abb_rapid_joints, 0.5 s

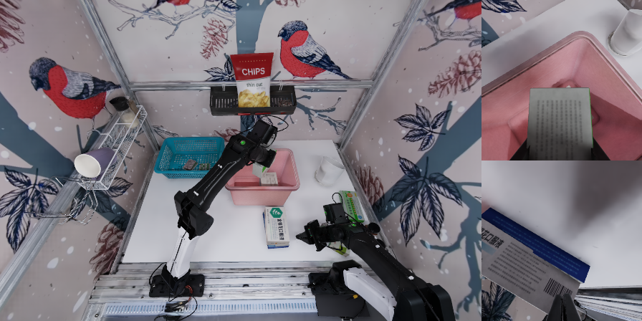R joints 8 53 23 -39 -36 78, 160 -181 66, 19 63 -75, -85 -28 -45, 0. L joints -41 123 140 -66 -3 -5, 410 -47 284, 52 -38 -77, -58 -82 1, 39. Camera -122 61 886, 65 0 -76, -1 -100 0
T_ROB_R: MoveAbsJ [7.8,53.1,23.1,-39.3,-35.7,78.3], vmax, fine, tool0;
T_ROB_R: g_MoveTo 0.0;
T_ROB_L: MoveAbsJ [-40.6,123.2,139.8,-66.0,-3.4,-5.0], vmax, fine, tool0;
T_ROB_L: g_MoveTo 39.0;

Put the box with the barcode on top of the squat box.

T_ROB_R: MoveAbsJ [7.9,52.8,23.4,-39.5,-35.5,78.3], vmax, fine, tool0;
T_ROB_L: MoveAbsJ [-46.7,132.7,140.6,-59.6,-22.0,-27.9], vmax, fine, tool0;
T_ROB_L: g_MoveTo 33.8;
